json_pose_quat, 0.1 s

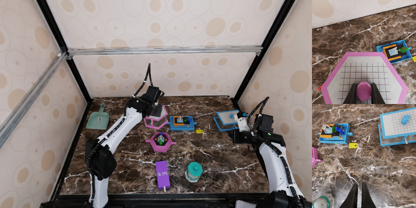R 329 -337 198, 59 23 -77, 13 -97 -19, 8. L 460 59 235, 62 -18 -76, -26 -97 1, 20. Camera -109 38 907, 67 2 -74, 2 -100 -1
{"right": {"position": [0.329, -0.337, 0.198], "rotation": [0.112, -0.940, -0.029, -0.320], "gripper": 0.008}, "left": {"position": [0.460, 0.059, 0.235], "rotation": [0.052, 0.931, -0.121, 0.339], "gripper": 0.020}}

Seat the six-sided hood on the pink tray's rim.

{"right": {"position": [0.329, -0.336, 0.198], "rotation": [0.111, -0.941, -0.029, -0.319]}, "left": {"position": [0.428, 0.052, 0.237], "rotation": [0.019, 0.934, -0.072, 0.350], "gripper": 0.000}}
